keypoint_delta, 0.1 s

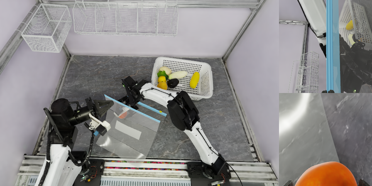R -102 819 371, -57 75 -32, -69 -24 68, 72. L -124 579 308, 88 8 47, -4 99 -9, 3. Camera 845, 0 85 53, 100 0 0

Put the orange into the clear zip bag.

R513474504504504500498501506 L500500500500496501500505500
